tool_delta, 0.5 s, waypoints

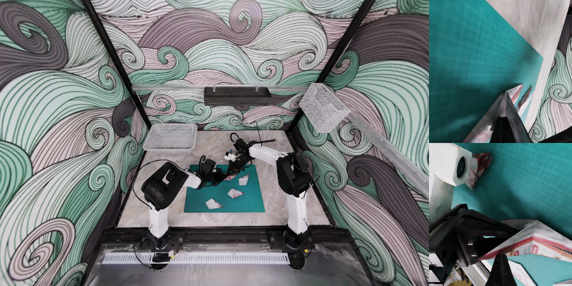R 82 737 377, -58 77 -26, 73 63 25, 0. L 70 776 378, 74 60 30, 56 -80 21, 0. Camera 800, 0 76 65, 100 0 0

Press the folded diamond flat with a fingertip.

R507537494501505499500 L498492500503500498500
